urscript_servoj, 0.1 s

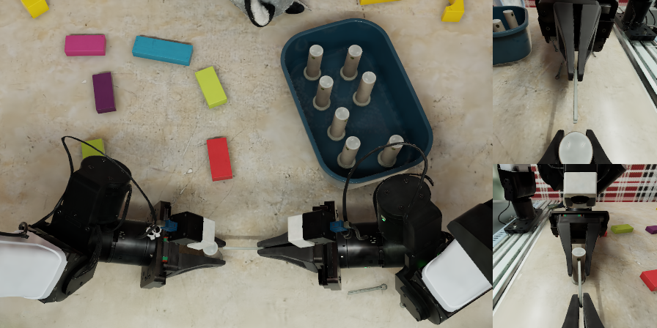R joints 32 107 14 71 -56 -21, 186 -25 63, 1 98 -20, 100 -1 1, 3. L joints -29 96 19 31 54 40, 186 45 37, -2 -91 -42, -100 3 0, 20. Camera -2 0 853, 36 0 -93, 0 -100 0
servoj([0.5514, 1.8762, 0.2473, 1.2310, -0.9763, -0.3595]) # right
rq_move(247) # right
servoj([-0.5025, 1.6775, 0.3375, 0.5436, 0.9340, 0.6945]) # left
rq_move(200) # left

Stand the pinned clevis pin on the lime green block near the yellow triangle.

servoj([0.5531, 1.8887, 0.2505, 1.2360, -0.9749, -0.3549]) # right
rq_move(255) # right
rq_move(255) # left
